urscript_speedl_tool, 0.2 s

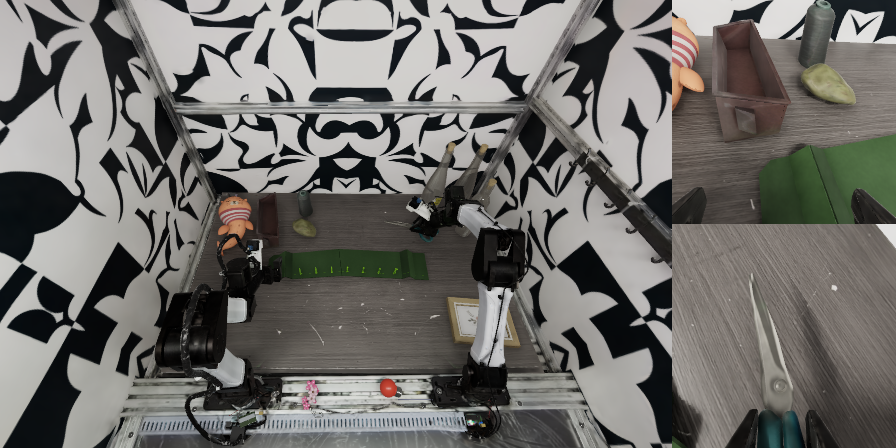R 311 843 665, -55 76 34, 49 -4 87, 29. L -222 821 500, 16 42 89, 99 -9 -13, 90. Camera 905, 1 78 62, 100 -1 0

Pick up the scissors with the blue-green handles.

speedl(in_tool([0.061, -0.063, -0.060, -0.14, 0.00, 0.15]), a=5) # right
rq_move(215) # right
speedl(in_tool([0.014, 0.001, -0.015, -0.07, -0.19, -0.09]), a=5) # left
rq_move(26) # left
